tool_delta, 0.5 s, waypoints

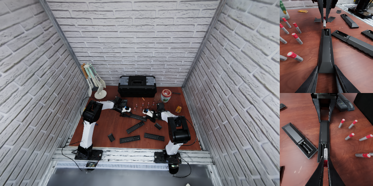R 61 880 427, -69 68 22, 27 -4 96, 9. L -105 919 470, 83 51 -23, -27 0 -96, 40. Camera 932, 0 77 64, 100 1 0

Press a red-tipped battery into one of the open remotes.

R498504506501504501491 L500500500500501500490
